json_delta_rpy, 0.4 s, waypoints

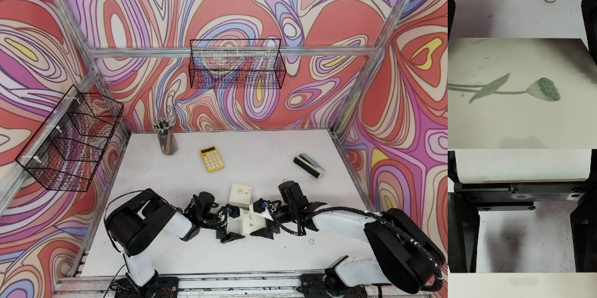R 196 -54 75, 1 85 -53, 100 -1 0, 86. L 196 -13 42, 0 -91 -41, -100 0 -1, 82. Camera -116 48 845, 66 0 -75, -2 -100 -1

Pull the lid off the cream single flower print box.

{"right": {"position": {"x": 0.6, "y": -0.3, "z": -0.4}, "rotation": {"roll": 0.1, "pitch": -0.1, "yaw": -0.5}, "grip": 0.91}, "left": {"position": {"x": 0.6, "y": 3.0, "z": -12.8}, "rotation": {"roll": 0.0, "pitch": 0.1, "yaw": 0.0}, "grip": 0.87}}
